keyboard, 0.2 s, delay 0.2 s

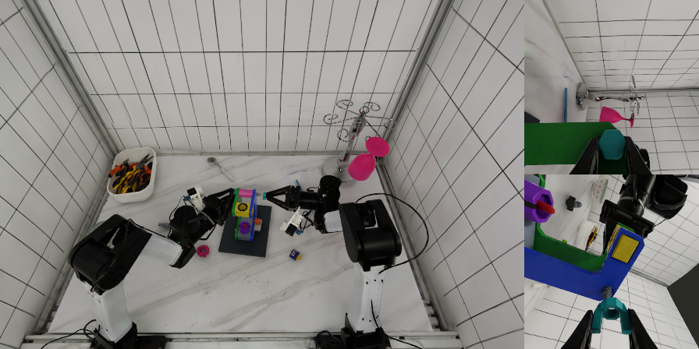R 22 721 520, -99 0 13, -5 -91 -40, 33. L -106 724 533, 60 -1 80, 1 -100 -2, 23. Camera 893, -1 76 65, 100 1 0

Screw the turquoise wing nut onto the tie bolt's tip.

R> a1 x33 L> s1 x23
